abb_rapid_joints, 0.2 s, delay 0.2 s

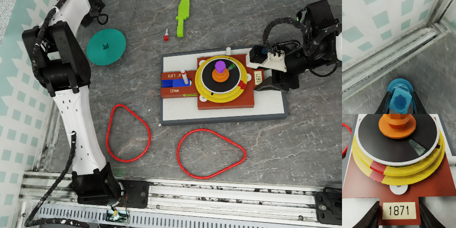R joints 17 109 62 -28 -44 -69, 318 -85 51, -3 71 -70, 100 3 -1, 50. L joints 9 147 123 -35 -30 -38, 582 486 38, 35 57 -74, 84 -54 -3, 25. Camera -1 3 712, 31 21 -93, 7 -98 -20
T_ROB_R: MoveAbsJ [17.3,109.2,62.2,-28.3,-43.8,-68.6], vmax, fine, tool0;
T_ROB_R: g_MoveTo 49.9;
T_ROB_L: MoveAbsJ [8.6,147.1,123.2,-34.8,-29.7,-38.3], vmax, fine, tool0;
T_ROB_L: g_MoveTo 24.9;

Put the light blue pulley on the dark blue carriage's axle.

T_ROB_R: g_MoveTo 9.5;
T_ROB_L: MoveAbsJ [5.5,130.3,105.8,-30.2,-25.8,-32.5], vmax, fine, tool0;
T_ROB_L: g_MoveTo 0.0;
